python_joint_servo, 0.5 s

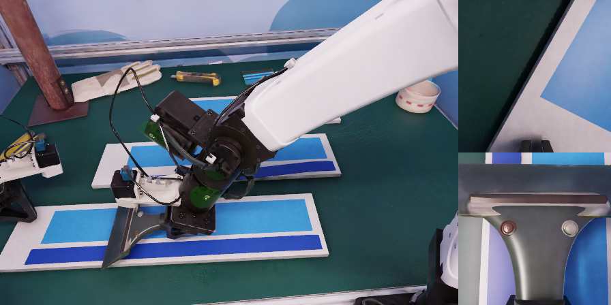R joints 60 99 55 -18 -14 -26, 160 52 39, 0 50 -87, 100 -2 -1, 28. L joints 16 88 44 -51 16 76, 211 317 25, -1 -29 -96, -87 -47 15, 9. Camera -98 -37 462, 70 -2 -71, -6 -100 -3
right.servo_j([1.039, 1.728, 0.961, -0.306, -0.245, -0.456])
right.gripper.move(0.028)
left.servo_j([0.278, 1.544, 0.767, -0.885, 0.281, 1.334])
left.gripper.move(0.009)

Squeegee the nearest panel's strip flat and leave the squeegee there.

right.servo_j([1.032, 1.763, 0.958, -0.267, -0.256, -0.451])
right.gripper.move(0.043)
left.servo_j([0.278, 1.544, 0.766, -0.885, 0.287, 1.334])
left.gripper.move(0.008)
